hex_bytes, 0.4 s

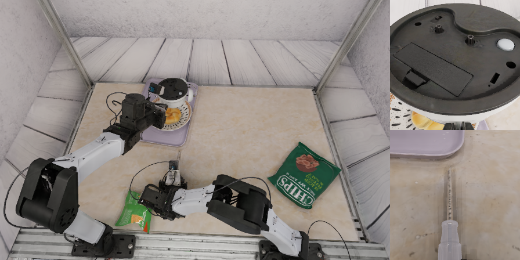R -76 855 356, 7 52 85, 100 0 -8, 17. L -118 665 544, 42 43 80, 88 -1 -47, 6. Camera 867, 0 83 55, 100 0 0

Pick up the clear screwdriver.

A2F8156D67FB7E47E4FFF800800800800800800FFF
